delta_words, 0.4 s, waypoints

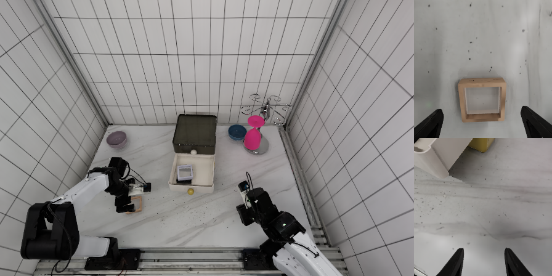R 149 777 298, -26 79 56, 90 0 43, 50. L -333 841 349, 17 99 4, 20 0 -98, 91. Camera 902, 0 76 65, 100 0 0

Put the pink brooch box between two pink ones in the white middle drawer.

R right 0 open 1 L down 21 away 8 tipaway 2 ccw 1 open 1
